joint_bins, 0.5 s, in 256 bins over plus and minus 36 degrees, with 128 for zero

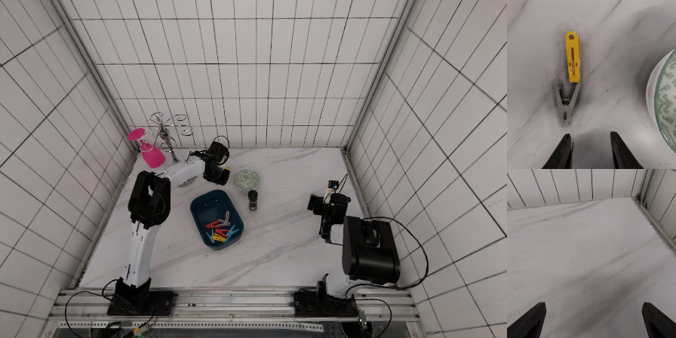R joints -10 89 22 41 -5 2, 376 -357 83, 89 -7 -44, -11 -99 -7, 93. L joints -25 132 107 -43 -2 -5, 489 80 54, 36 -13 -92, -34 -94 0, 34. Camera -145 -74 870, 65 1 -76, 1 -100 -1

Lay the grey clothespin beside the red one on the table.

128 128 128 128 128 128 255 79 62 58 120 100 47 73
